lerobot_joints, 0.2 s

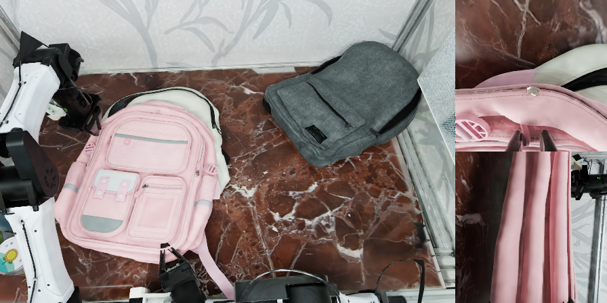R joints 91 128 47 66 64 -76, 143 115 65, 89 43 -13, 11 6 99, 41. L joints 4 138 130 -82 4 -71, 464 322 92, -1 -7 -100, 96 -28 1, 14. Camera -7 -26 789, 48 0 -87, -4 -100 -2
{"right_j1.pos": 91.0, "right_j2.pos": 128.3, "right_j3.pos": 46.9, "right_j4.pos": 65.8, "right_j5.pos": 63.7, "right_j6.pos": -76.3, "right_grip.pos": 44, "left_j1.pos": 3.6, "left_j2.pos": 138.4, "left_j3.pos": 130.1, "left_j4.pos": -81.9, "left_j5.pos": 4.2, "left_j6.pos": -70.6, "left_grip.pos": 15}

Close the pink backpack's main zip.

{"right_j1.pos": 91.0, "right_j2.pos": 128.3, "right_j3.pos": 46.9, "right_j4.pos": 65.8, "right_j5.pos": 63.7, "right_j6.pos": -76.3, "right_grip.pos": 1, "left_j1.pos": 2.8, "left_j2.pos": 141.0, "left_j3.pos": 134.1, "left_j4.pos": -84.2, "left_j5.pos": 5.1, "left_j6.pos": -68.3, "left_grip.pos": 15}
